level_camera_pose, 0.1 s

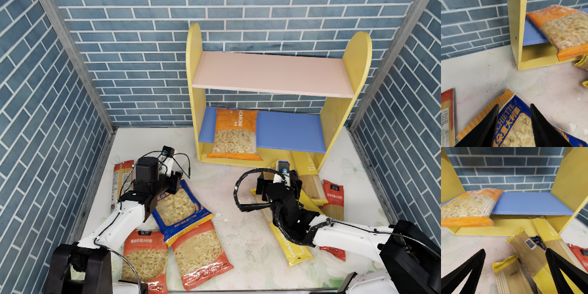R 185 717 470, 9 28 96, 100 -1 -9, 91. L -167 735 500, 26 56 79, 95 1 -32, 49. Camera 882, 0 77 64, 100 1 0
R546679367509528596600499491091 L458684375526556579595501468049

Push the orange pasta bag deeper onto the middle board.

R533680371514529595599497486092 L455684366535570563587500451050
